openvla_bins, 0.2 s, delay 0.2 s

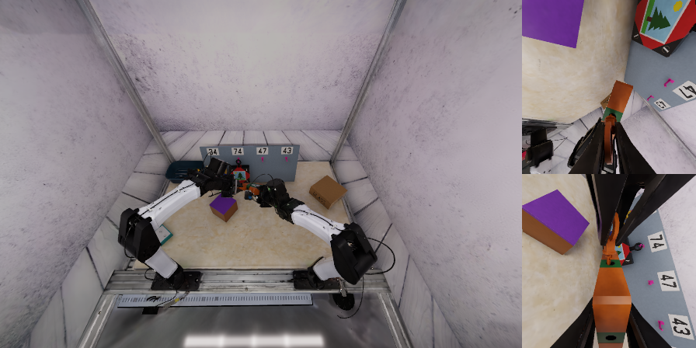R -14 85 842, -54 -19 82, 17 -98 -12, 30. L -102 71 835, 57 21 80, 4 -97 22, 12. Camera 893, 0 -66 -75

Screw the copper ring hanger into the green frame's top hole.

128 128 128 128 128 128 0 128 128 128 128 128 128 0
